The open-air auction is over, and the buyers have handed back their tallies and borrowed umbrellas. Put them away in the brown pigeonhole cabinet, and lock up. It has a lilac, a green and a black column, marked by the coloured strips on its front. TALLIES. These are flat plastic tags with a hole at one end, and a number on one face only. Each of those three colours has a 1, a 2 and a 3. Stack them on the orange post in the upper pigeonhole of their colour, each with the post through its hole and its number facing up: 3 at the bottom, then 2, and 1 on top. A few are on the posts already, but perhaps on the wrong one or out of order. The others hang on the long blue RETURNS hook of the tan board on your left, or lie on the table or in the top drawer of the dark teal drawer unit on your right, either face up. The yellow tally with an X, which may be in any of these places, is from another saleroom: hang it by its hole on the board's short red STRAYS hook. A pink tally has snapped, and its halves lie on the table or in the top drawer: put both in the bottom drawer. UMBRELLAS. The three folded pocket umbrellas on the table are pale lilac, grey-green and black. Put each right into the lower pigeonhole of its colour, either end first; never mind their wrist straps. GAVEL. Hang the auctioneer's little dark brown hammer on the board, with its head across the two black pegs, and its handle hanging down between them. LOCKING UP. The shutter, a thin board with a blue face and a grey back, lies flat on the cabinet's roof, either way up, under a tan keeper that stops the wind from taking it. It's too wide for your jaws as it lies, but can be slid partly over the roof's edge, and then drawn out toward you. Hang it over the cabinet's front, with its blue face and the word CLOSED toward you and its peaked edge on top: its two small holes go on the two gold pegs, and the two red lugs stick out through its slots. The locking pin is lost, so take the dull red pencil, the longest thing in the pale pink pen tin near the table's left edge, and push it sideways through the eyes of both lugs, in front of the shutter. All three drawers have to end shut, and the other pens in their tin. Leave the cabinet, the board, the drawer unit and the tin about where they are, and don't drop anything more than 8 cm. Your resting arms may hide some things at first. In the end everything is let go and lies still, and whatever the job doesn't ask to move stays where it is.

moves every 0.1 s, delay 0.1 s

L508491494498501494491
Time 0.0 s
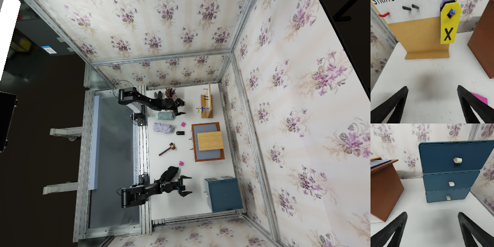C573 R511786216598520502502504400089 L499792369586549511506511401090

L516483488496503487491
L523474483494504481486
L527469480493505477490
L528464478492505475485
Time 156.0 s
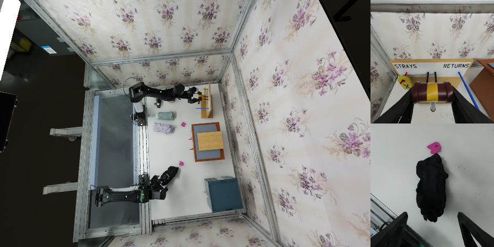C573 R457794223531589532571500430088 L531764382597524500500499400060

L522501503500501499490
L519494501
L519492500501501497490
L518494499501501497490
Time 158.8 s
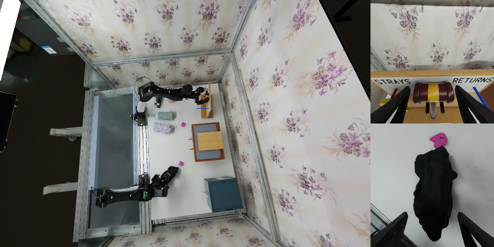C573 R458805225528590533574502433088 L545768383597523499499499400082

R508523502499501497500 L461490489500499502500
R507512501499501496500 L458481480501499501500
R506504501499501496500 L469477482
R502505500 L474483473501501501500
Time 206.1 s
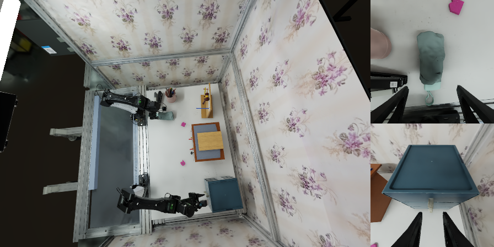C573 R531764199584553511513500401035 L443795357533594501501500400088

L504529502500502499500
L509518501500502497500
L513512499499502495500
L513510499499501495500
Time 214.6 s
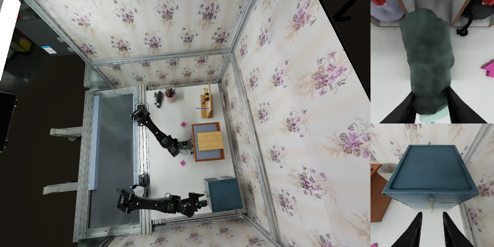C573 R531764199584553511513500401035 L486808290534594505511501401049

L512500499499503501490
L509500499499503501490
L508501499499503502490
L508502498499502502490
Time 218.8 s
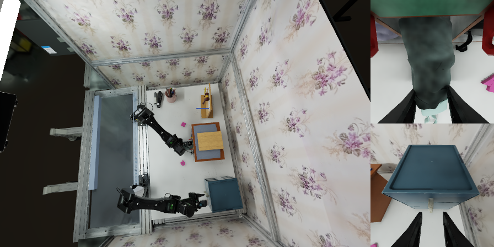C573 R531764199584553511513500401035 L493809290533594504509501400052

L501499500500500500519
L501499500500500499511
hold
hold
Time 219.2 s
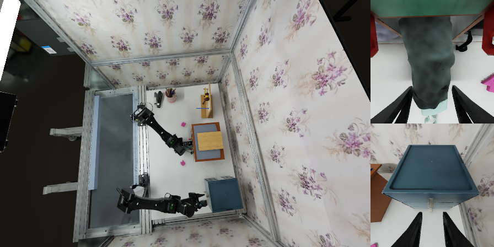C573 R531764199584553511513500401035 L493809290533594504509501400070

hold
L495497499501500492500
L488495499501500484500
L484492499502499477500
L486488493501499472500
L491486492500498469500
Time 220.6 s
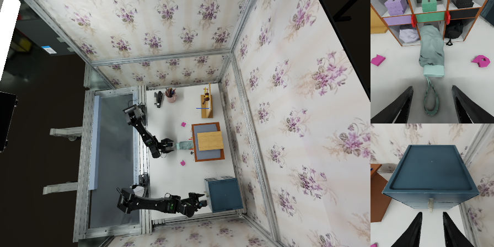C573 R531764199584553511513500401035 L474806290584555507505505400070

L504495499497495483483
L508506501499496490473
L507515503501497495481
L507519504503498497473
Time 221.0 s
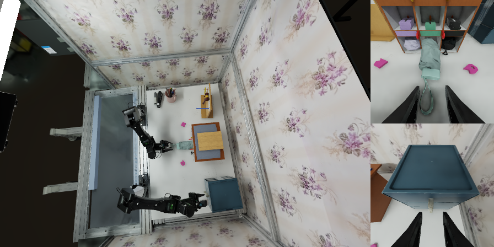C573 R531764199584553511513500401035 L473803288591540506507498400041

L507519504503498498482
L515517505503498498489
L522515506503499498500
L530512506503499499500
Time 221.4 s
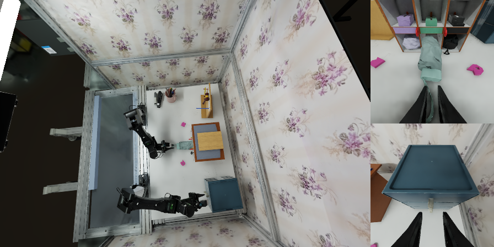C573 R531764199584553511513500401035 L476806289592539507509498400018

L533511503
L536511499502502500500
L539510496501503500500
L542510496501503501500
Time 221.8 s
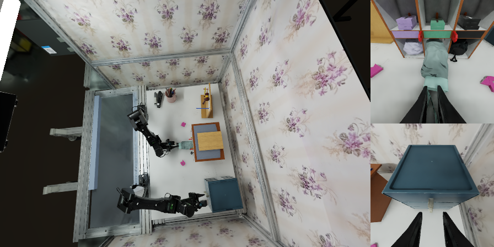C573 R531764199584553511513500401035 L487808292592538511512499401017

L544509496501504501500
L544508495502504501500
L541509495502504501500
L532509495502504501500
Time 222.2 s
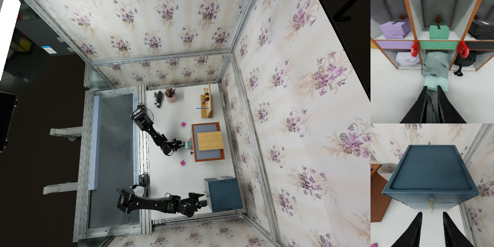C573 R531764199584553511513500401035 L502807293592537511512499401017

L526512496502504502500
L521515496502504502500
L520515496502503502500
L517515496502503502500
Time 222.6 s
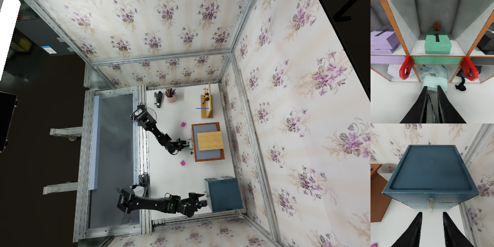C573 R531764199584553511513500401035 L509806293592537510511499401017

L514515497502503502500
L512515497502502502500
L512515497501502502500
L512514497
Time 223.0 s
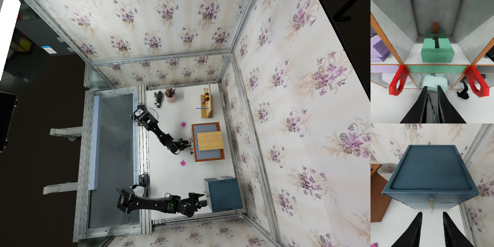C573 R531764199584553511513500401035 L513807293592537510511499401017

L512515498501502502500
L509515497502502502500
L507515497502502502500
L504515497502502502500
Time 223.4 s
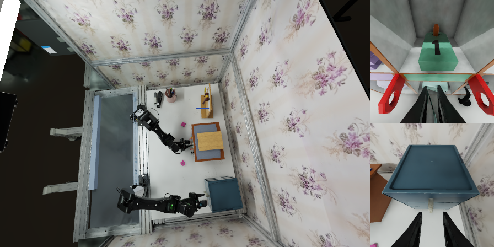C573 R531764199584553511513500401035 L515807293592537509510499401017

L503514497
L503514497
L503514497
L502513498
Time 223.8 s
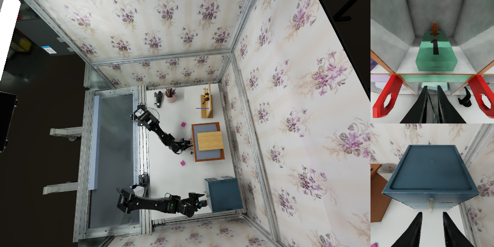C573 R531764199584553511513500401035 L515808293592538509510499400017

L502508499
L502500499
L502495497
L501495498
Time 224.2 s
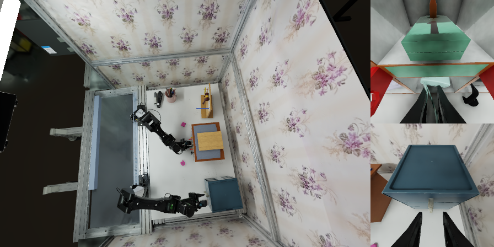C573 R531764199584553511513500401035 L516811293591540508509501400017

L501495498
L501496498
L500496499
L500496499
L500497499
L500498500
L500498500
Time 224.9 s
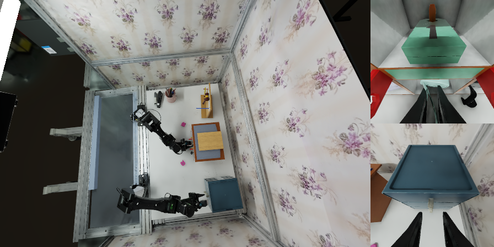C573 R531764199584553511513500401035 L516811293592539508509501400017

hold
R506504501
R510507501
R514509501
R513507501
R513503500
R514497500500501497500
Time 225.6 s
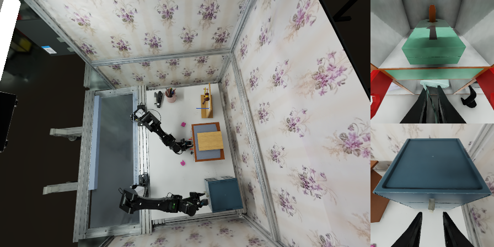C573 R533769200583555512513501401035 L516811293592539508509501400017

R515497499500501497500
R515499499500502497500
R515500499
R514500499
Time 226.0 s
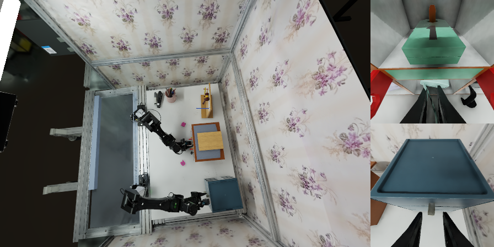C573 R535770200583554511513501401035 L516811293592539508509501400017

R511498499
R509496498
R508495498
R507495499
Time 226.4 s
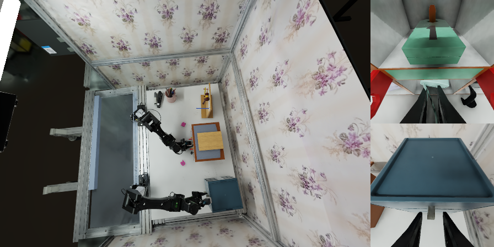C573 R536770200583554511513500401035 L516811293592539508509501400017

R507496499
R507496499
R506497499
R503498499
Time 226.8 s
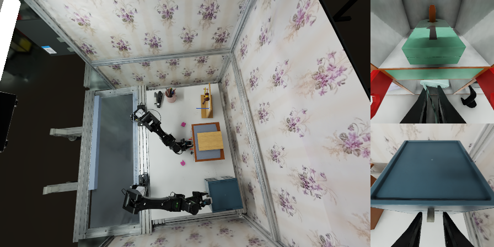C573 R537769200584553511512500401035 L516811293592539508509501400017

hold
hold
R500500500500500500495
R500500500500499500495
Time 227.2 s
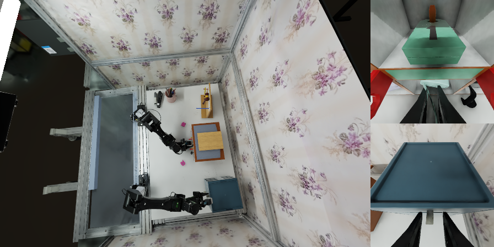C573 R538769199584553510512500401034 L516811293592539508509501400017

R500500500500499500494
R500500500500499500494
R500501500500499500494
R500501500500499500494
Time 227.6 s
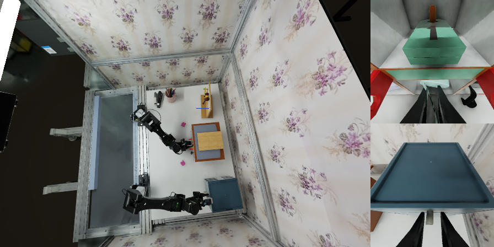C573 R538769199584553510512500401026 L516811293592539508509501400017

R500500500500499500494
R500500500500500500494
R500500499500500500494
R500500498499501500494
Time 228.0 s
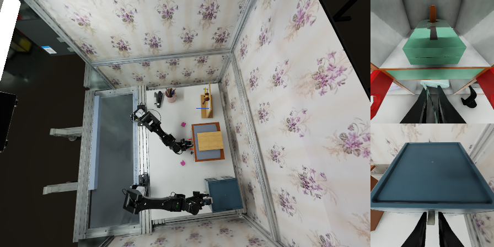C573 R538769200584552512513501401018 L516811293592539508509501400017

R500500498499501500494
R500500498499501500495
R500500498499501500495
R500500498499501500495
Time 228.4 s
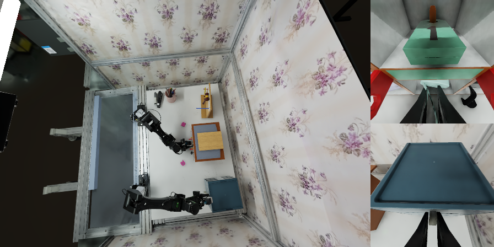C573 R538769201584552513514502401013 L516811293592539508509501400017

R500500498499501500495
R500500498499501500507
R500500498
R500500498
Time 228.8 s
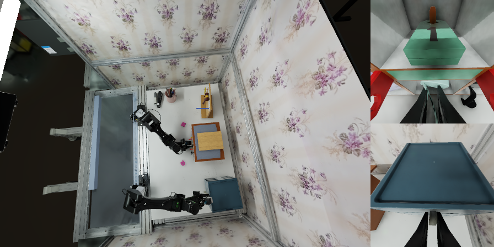C573 R538769201584552513514502401013 L516811293592539508509501400017

R500500498
R500500498
hold
hold
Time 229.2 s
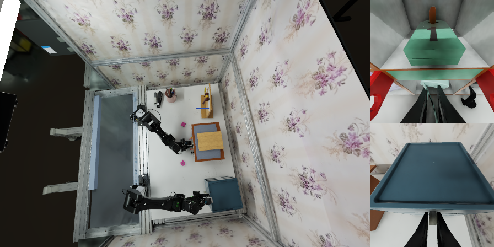C573 R538769201584552512513501401013 L516811293592539508509501400017

hold
R496500499
R492500498
R477500497
R463502495
R451502493
R450503493
